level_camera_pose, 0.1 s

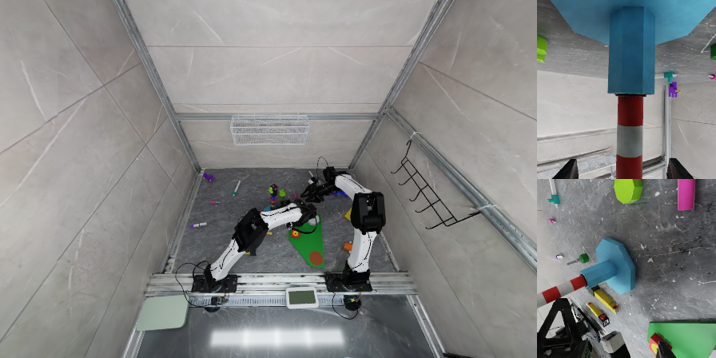R 211 781 523, -76 65 -2, 65 76 -10, 48. L 50 778 467, -51 50 70, -81 1 -59, 61. Camera 910, 0 76 65, 100 0 0
R553695381424565498565576490048 L512695367449550570419501441061

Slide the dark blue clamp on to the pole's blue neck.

R562696384429571504571571503048 L513693363448549570420500441061
